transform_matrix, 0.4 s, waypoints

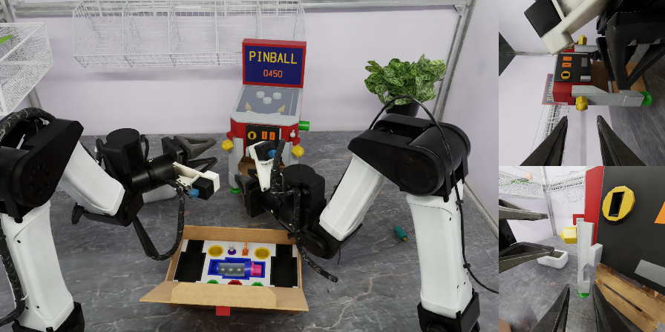R 364 3 131, 83 55 -6, 55 -83 -1, 32. L 373 74 190, 55 -83 -1, -1 0 -100, 39. Camera -357 22 678, 81 -3 -58, -4 -100 0
right matrix: 0.051 0.554 0.831 0.364 0.027 -0.832 0.553 0.003 0.998 -0.006 -0.057 0.131; gripper: 0.032
left matrix: -0.833 -0.013 0.553 0.373 -0.553 -0.002 -0.833 0.074 0.012 -1.000 -0.006 0.190; gripper: 0.039

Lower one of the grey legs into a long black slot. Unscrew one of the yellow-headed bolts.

right gripper: 0.033
left matrix: -0.834 0.000 0.552 0.374 -0.552 0.011 -0.834 0.068 -0.006 -1.000 -0.010 0.190
